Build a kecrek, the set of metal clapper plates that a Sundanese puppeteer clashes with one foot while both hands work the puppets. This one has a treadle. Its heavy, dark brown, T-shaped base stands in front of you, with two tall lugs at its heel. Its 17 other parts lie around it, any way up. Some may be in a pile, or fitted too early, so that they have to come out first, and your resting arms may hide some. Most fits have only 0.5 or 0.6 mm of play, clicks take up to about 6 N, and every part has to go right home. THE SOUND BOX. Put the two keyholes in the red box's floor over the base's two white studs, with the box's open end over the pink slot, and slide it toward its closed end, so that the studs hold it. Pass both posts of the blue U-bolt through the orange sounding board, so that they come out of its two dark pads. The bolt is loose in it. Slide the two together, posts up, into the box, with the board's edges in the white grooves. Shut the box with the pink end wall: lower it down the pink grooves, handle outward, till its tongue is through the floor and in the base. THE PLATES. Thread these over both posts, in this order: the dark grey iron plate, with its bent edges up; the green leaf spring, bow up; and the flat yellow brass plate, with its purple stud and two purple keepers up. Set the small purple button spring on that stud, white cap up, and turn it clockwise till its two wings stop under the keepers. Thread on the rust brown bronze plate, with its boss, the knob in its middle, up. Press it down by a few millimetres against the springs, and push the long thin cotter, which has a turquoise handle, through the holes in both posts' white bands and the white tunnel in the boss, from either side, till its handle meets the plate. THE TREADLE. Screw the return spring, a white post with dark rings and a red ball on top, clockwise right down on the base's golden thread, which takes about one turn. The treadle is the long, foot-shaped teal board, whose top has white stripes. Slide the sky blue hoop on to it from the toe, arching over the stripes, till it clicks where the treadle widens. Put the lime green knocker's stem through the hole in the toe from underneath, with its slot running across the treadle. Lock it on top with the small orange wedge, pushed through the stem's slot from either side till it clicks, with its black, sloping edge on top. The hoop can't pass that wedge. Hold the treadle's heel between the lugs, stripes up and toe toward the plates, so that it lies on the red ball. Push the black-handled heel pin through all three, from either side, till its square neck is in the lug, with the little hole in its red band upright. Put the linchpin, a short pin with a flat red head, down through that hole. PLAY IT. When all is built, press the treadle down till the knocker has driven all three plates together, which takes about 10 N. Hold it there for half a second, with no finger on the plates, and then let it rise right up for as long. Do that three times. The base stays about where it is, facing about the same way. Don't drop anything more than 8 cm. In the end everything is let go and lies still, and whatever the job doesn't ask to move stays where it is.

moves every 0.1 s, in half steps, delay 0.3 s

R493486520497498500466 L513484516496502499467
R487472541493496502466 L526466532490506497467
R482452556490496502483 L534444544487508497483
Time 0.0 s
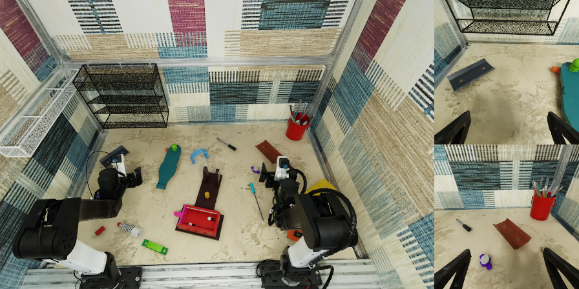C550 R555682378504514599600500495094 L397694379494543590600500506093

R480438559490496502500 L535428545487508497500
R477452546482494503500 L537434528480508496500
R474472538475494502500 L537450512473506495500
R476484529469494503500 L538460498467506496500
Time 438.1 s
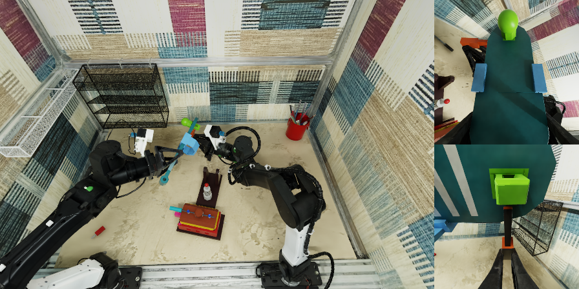C550 R471641380409481536539484591011 L467629347588515546532410469078

R501496498
R501498498
R500496497
R500494497
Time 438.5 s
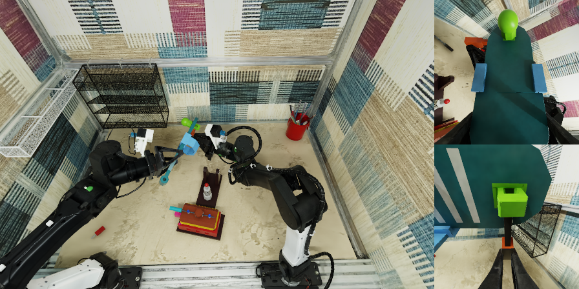C550 R472639380409479536540483590011 L468629347588515546532410469078

R501494496
R501492496
R501494496
hold
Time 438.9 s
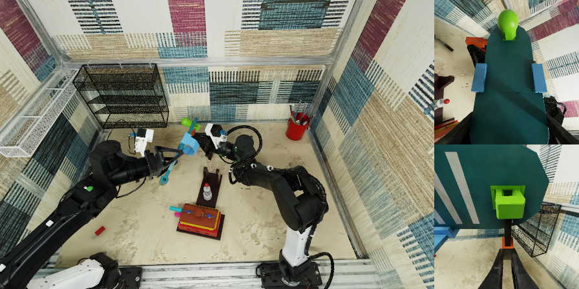C550 R472638380409480536540484590011 L468629347588515546532410469078

R497504500
R497506500
R497506500
R497506500
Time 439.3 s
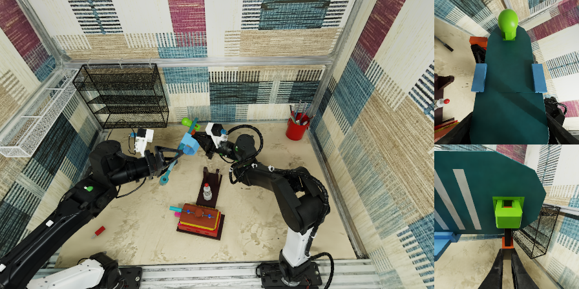C550 R472637379409479536540483590011 L468629347588515546532410469078

R497504500
hold
hold
hold
hold
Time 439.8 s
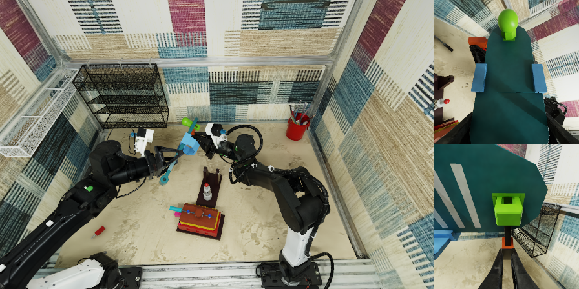C550 R472637379409480536540484590011 L468629347588515546532410469078

hold
R500494497500500500490 L499502502
R498492496498502499490 L497504503
R499488494497504497490 L499504502
R504484493497504497490 L500504500
R507484495497506497490
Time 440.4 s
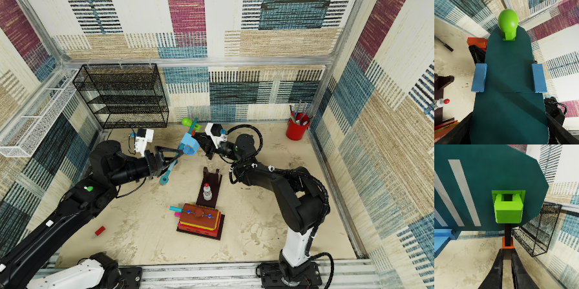C550 R472638379409481536539484591011 L468629347588515546532410469078

R505486497495506496490
R506490499497506497490
R506490499
R506488499 L500504500
